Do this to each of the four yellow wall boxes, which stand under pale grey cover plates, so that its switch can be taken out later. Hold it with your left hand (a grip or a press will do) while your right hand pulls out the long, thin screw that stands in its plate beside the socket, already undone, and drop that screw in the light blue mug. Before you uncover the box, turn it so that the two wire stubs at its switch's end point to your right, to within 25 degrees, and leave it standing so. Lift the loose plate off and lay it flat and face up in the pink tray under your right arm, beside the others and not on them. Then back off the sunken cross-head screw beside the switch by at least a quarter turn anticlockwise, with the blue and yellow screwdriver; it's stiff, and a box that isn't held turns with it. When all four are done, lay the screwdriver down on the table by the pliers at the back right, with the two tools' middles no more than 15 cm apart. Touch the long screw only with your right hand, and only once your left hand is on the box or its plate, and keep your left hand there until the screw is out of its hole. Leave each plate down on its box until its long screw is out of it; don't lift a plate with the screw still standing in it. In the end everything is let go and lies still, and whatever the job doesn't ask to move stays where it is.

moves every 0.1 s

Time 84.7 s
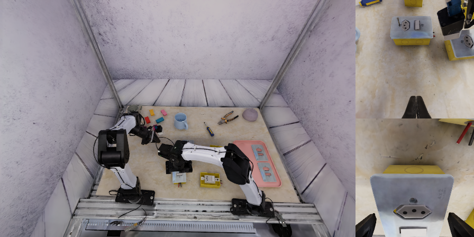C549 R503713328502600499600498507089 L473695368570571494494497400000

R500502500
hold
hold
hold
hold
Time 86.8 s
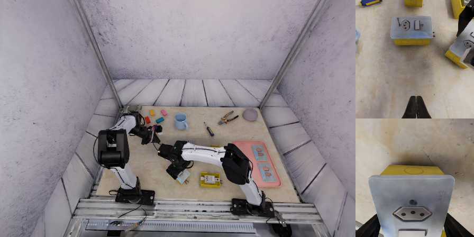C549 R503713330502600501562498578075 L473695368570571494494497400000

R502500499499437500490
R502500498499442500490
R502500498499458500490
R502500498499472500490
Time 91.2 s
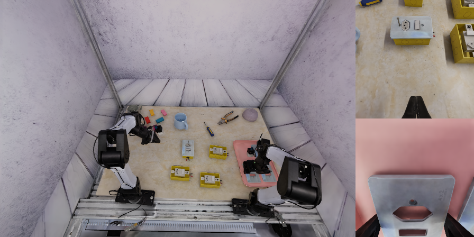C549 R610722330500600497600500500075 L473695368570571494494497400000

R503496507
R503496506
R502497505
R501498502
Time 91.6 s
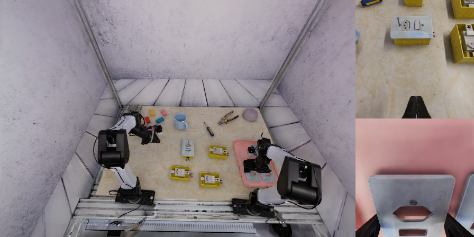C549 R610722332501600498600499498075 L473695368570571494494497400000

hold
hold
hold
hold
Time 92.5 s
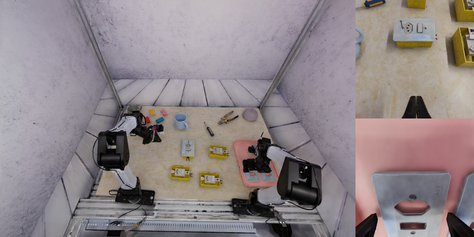C549 R610721332501600499600499498084 L477693368570571497497498400000

L561502480496494501500
R497489494497499502500 L571511479496494500500
R494477489495498503500 L573517486498493500500
R489458493497491506500 L567522499501494499500
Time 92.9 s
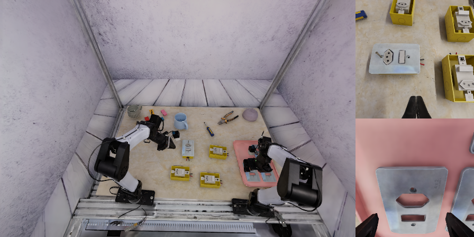C549 R610717332501600498600499498083 L499696357569572492494494400000

R484446497500484509500 L561523507504495499500
R472440508506472514491 L544521509504497499500
R461440516509464518491 L530522504502498500500
R445459529512458520488 L515517503
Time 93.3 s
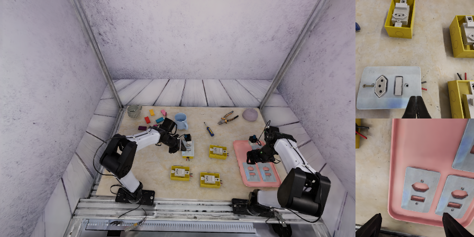C549 R606697339492599508598506521073 L513700356570571493494496400000

R432476540514456521493 L508513503
R424494543512456521490 L504510503
R423500545512457521493 L503510502
R424499549514457521490 L502511501
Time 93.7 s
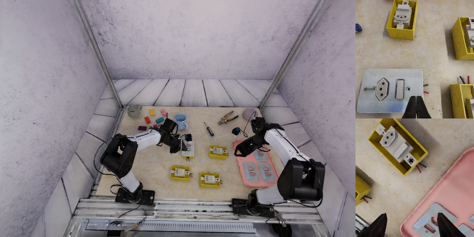C549 R586695351470595509577519560060 L514700357571571494495497400000

R424496550516457521493 L502511500
R424496548515457521490 L501510500
R424497544514457522493 L501506500
R425497541514457522490 L501502501
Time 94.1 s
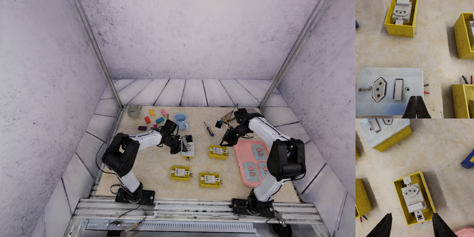C549 R565695368452588504543520588048 L514703357570572494495497400000

R425497539513457523494
R422500532514456523490
R419504524514455523493
R424512503511459520491
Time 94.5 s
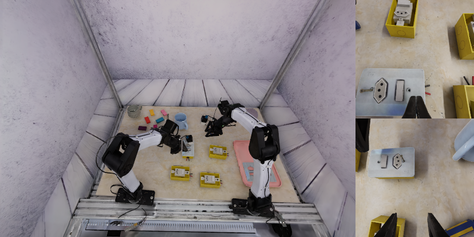C549 R542695384437578494500508600036 L514703357570571495495497400000

R431516488508464518495
R450516479503474513495
R464513482500483510500
R479508488499490507500
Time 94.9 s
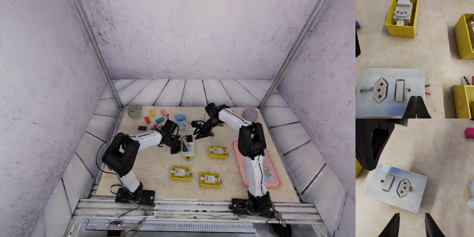C549 R528700381434573482475501597030 L514703357570571495495497400000

R487505493498494505500
R491504494498496505500
R491505494497497504500
R492506492496497504500
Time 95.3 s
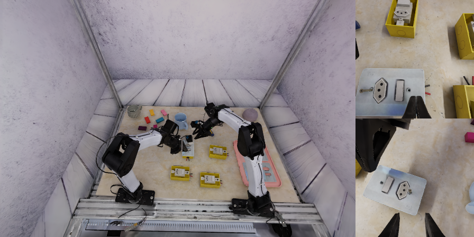C549 R527699381433572482473499596030 L514703357570571495495497400000

R492506492496497504500
R493506493496498503500
R495505494497498502500
R497503496
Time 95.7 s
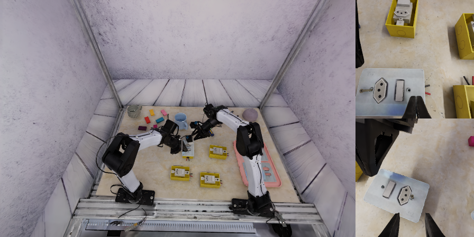C549 R525701380431569478471500596030 L514703357570571495495497400000

R500501498
hold
R501501499
R501502500
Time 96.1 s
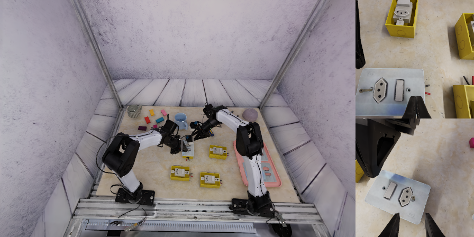C549 R525701379431569478470501595030 L514703357570571495495497400000

hold
hold
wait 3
R494507502501502499500 L507506505501500499500
R487513505502503500500 L515512511503500498500
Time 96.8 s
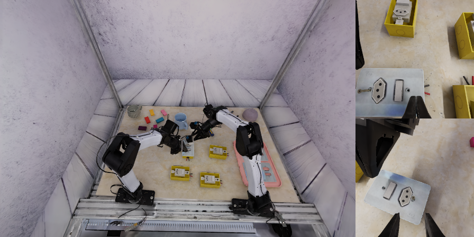C549 R524702379431569478470501596030 L515704357569572494495496400000

R482518503502503500500 L515517510503500498500
R479518501502502500500 L511517509503500498500
R482517499 L503513505503499499500
R486515497501501499500 L498512501502499499500
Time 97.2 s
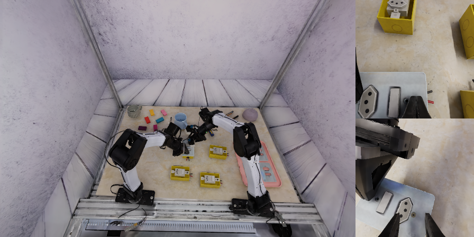C549 R519707377431569477471502596030 L517711357570571492493496400000

R491510500 L498507501
R495504504 L497507501
R498502505 L495507501500498503500
R499502505 L495507501499498503500
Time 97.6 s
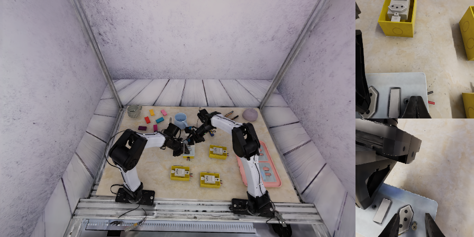C549 R517709377431568477471502596030 L518711357571570493493498400000

R499502504 L495507501499498503500
R500502504 L495507501499498503500
R500502503 L495507500499498503500
R500502502 L495507500499498503500
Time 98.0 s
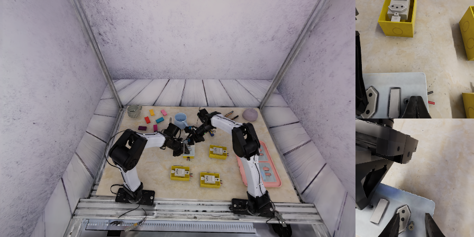C549 R517709377431569479472501596030 L518711357571570493493498400000

L496507500499498503500
L496506499499499503500
L496506499499499503500
L496506499499499503500
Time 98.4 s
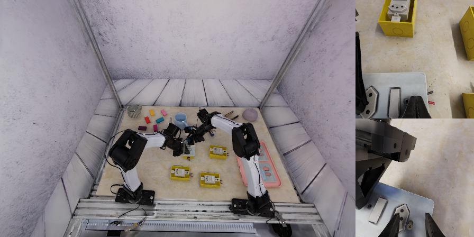C549 R517709378431569479472501596030 L518711357571570493493498400000

L496506499499499503500
L496506500499498503500
L495506500499498503500
L495506500499498503500
R501500500500500500470 L495506500499499503500
R500500500500500500470 L496506499
R500500500500500500488 L496506499
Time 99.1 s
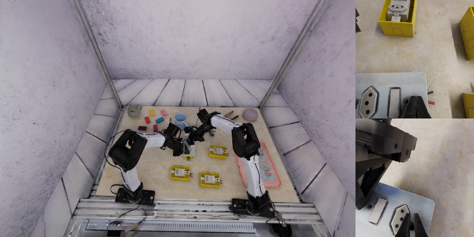C549 R517709378431569479472501596004 L518711357571570493493498400000

L496506499
L496506499499499503500
L496506499499499503500
R501498499 L496506499499499503500
R501496499 L496506500499499503500
R501494499 L495506500499498503500
R501492499 L496506500499499503500
R501490499 L496506499499499503500
R501488499 L496506499499499503500
R500486499 L496506500499499503500
R500485500 L495506500499498503500
R500485500 L496506500499499503500
R500485500 L496506499499499503500
